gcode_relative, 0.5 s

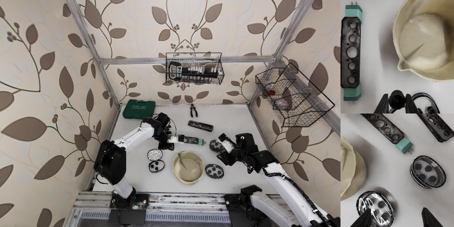R 211 -205 149, 48 36 -80, 60 -80 -1, 61. L 257 74 137, -5 -46 -89, -99 12 -1, 20. Camera -145 48 887, 66 4 -75, 1 -100 -4

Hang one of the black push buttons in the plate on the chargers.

T1 G91 G1 X0.0 Y0.0 Z0.0 A0.0 B0.0 C0.0 S59.9
T2 G91 G1 X34.3 Y-39.8 Z-24.4 A0.2 B1.0 C2.4 S16.9
